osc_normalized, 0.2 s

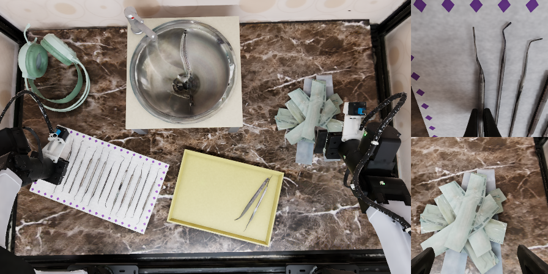R 401 -332 115, 63 0 -78, 1 -100 1, 94. L 313 440 21, 7 -3 -100, -34 -94 0, 5. Camera 282 2 885, 13 1 -99, -1 -100 -2

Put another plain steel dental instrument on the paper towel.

[0.000, 0.000, 0.000, 0.000, 0.000, 0.000, -1.00, -0.003, -0.001, 0.000, 0.000, 0.000, 0.000, 1.00]
